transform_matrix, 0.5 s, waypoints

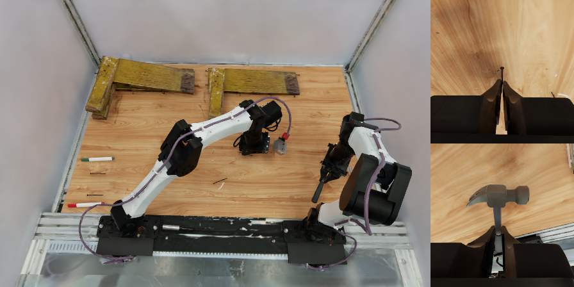R 176 -357 54, -2 0 -100, -49 -87 0, 10. L 280 -92 27, -8 -19 -98, -98 20 4, 2. Camera -179 6 934, 48 2 -88, 3 -100 -1
right matrix: 0.872 -0.490 -0.017 0.176 -0.490 -0.872 0.004 -0.357 -0.017 0.005 -1.000 0.054; gripper: 0.010
left matrix: -0.186 -0.979 -0.079 0.280 -0.962 0.198 -0.186 -0.092 0.198 0.041 -0.979 0.027; gripper: 0.002

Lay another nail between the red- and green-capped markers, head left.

right matrix: 0.871 -0.491 -0.016 0.176 -0.491 -0.871 0.004 -0.357 -0.016 0.004 -1.000 0.054; gripper: 0.000
left matrix: 0.490 -0.867 0.091 0.247 -0.847 -0.498 -0.185 0.028 0.206 0.014 -0.978 0.064; gripper: 0.000
